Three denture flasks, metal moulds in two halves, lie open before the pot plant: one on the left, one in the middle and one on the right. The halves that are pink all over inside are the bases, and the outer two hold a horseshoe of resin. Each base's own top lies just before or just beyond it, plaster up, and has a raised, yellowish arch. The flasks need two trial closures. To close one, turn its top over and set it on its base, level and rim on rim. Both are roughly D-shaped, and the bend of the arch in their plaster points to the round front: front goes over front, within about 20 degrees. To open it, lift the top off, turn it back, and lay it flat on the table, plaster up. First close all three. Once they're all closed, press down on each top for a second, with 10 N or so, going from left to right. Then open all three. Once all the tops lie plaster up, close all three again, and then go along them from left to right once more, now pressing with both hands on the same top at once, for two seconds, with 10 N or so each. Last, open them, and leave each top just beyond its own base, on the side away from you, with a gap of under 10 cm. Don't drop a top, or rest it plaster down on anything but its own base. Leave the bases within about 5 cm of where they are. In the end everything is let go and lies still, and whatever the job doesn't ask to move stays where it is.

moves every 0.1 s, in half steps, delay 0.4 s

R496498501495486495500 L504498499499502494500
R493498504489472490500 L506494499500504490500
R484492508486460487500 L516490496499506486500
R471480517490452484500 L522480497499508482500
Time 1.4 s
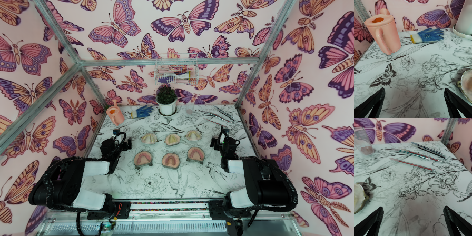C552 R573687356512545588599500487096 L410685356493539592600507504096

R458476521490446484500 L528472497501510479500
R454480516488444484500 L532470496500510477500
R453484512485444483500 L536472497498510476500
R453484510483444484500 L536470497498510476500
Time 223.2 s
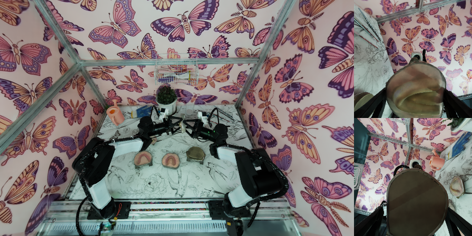C552 R510642350408491538501597524095 L508643354595494529501403477088

L499496502
L499496502
L499496502
L499496502
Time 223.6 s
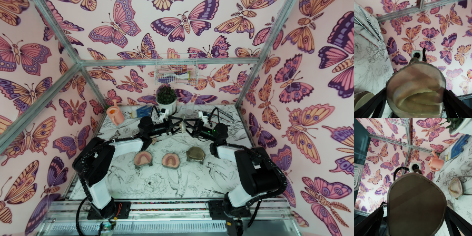C552 R510642351408491539501597524095 L508643354596494529501403477088

hold
L500496500
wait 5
R500502498500500498465
R500502500498500499465
R498498499500500500476 L499502502
R498498499500500500476 L499502502
R498498499500500500476
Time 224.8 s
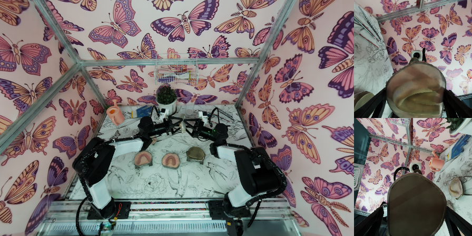C552 R511643352409491539501597524090 L509643354596494529500403477088

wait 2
L497502503499500502514
L495502503499498502509
R516498500503498495490 L484502504499498502508
R531494500507496494490 L476504502
R537496493516488483490 L459502500503498503500
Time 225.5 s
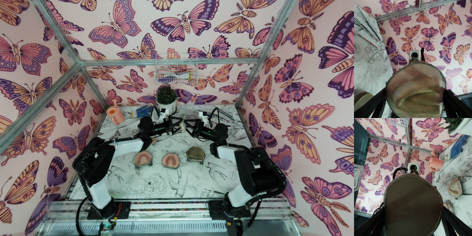C552 R511643352409491540501597524085 L509643354596493529500403476088

R539498490522482474490 L442498498507496504500
R524500480531474466490 L432502492515494511500
R511494470536468462490 L433510486519494518500
R501500463538464462490 L432518482520494524500
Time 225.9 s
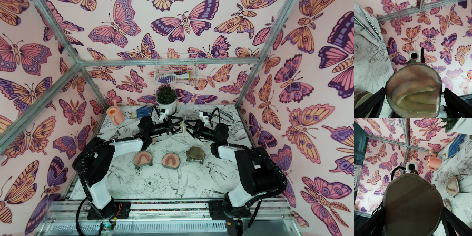C552 R513645352408494539503597522085 L508643355595494530501403477095

R500514459535464460490 L429524481519494526500
R495528454531462461490 L425530482519494526500
R491534449530462462490 L425534482517494529500
R489534441528460462490 L425536482517494529500
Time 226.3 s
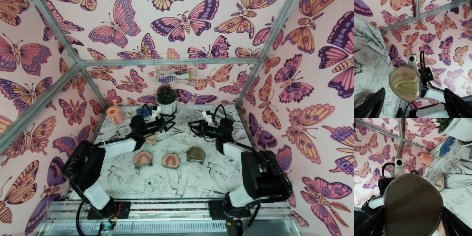C552 R518648351406506533517593532085 L497639356593493536505405468095

R487536439526460463490 L427534481517494529500
R483540442522462464490 L427532479517494527500
R482546443520462464490 L427534479515494527500
R480548445518464465490 L427534479515494527500
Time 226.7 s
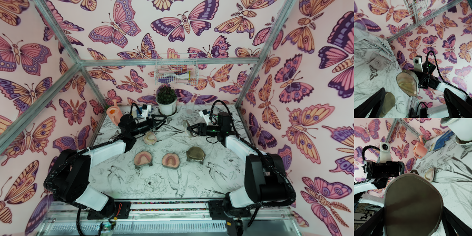C552 R518652349405523523531582549085 L485636356590497543518412457095

R481542447518466467490 L429534479515494527500
R480534452519466468490 L429534479515496527500
R479530456519468468490 L430536476513496526500
R478528460519468468490 L430536476513496526500
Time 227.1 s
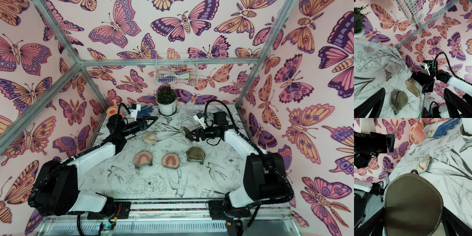C552 R517658343410541513539565565085 L472634355587501550531421447095

R478526462519470468490 L432534476513496526500
R479524464519470468490 L433532478514496523500
R479522466521472468490 L434532477514496523500
R480520468521472468490 L436534477512498524500
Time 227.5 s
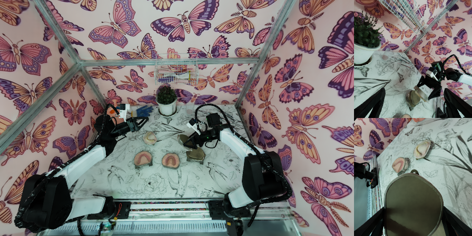C552 R514666336419559506541548578085 L458632355582503557544432441095

R480516470519474470490 L443532477512498522500
R488506476514480480490 L462532479506502515500
R491502480512484483490 L472532480505504513500
R491498482511486485490 L477534481503504512500
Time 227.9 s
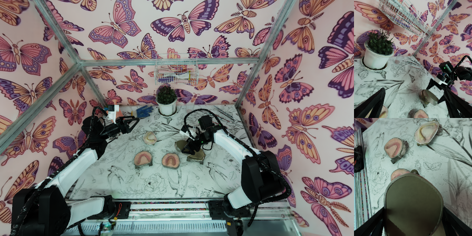C552 R511673332432574503536530588085 L446631354576505565556446438095

R486498479509484485490 L475532482500502510500
R486494477505486488490 L479530483500502508500
R489492480506488490490 L485530483500504506500
R492492484506488490490 L488532484499504504500
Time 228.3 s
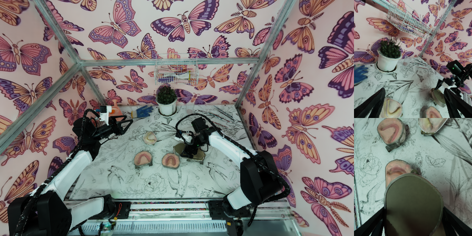C552 R510677329444583504530516594085 L437630353573505568564457436095

R490492484505488488490 L488532484497504505500
R490492484505488488490 L488530486499504504500
R490488486502490493490 L495528487497504503500
R491484490502492493490 L497528486497504503500
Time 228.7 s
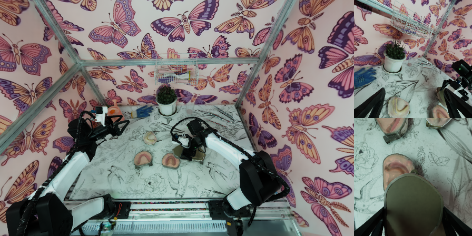C552 R509679328451587506525508596085 L433630352570505571568464436095

R492484492504492493490 L499528486499504502500
R490484492501492496490 L499530488
R491484490498494500490 L501530489494504501500
R494484491 L502528491494506500500
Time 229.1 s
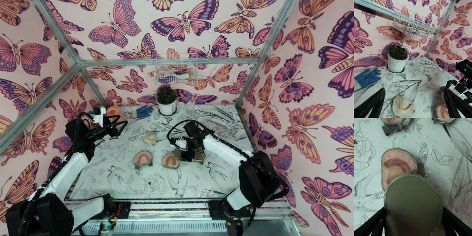C552 R509680326458590507521502598085 L430630352569505572570468436095

R492484492 L502528491494506500500
R492484492495498503490 L502528491491506498500
R492486492495498503490 L504526491491504498500
R492490492 L504520493493504498500
